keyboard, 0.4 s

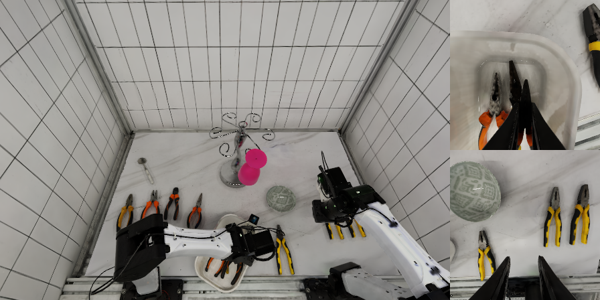R 327 746 338, 4 96 27, 100 -3 -2, 39. L 53 839 258, 10 94 33, 89 6 -45, 17. Camera 884, -1 76 65, 100 1 0

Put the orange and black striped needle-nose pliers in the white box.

R> d1 L> a1 w1 x17
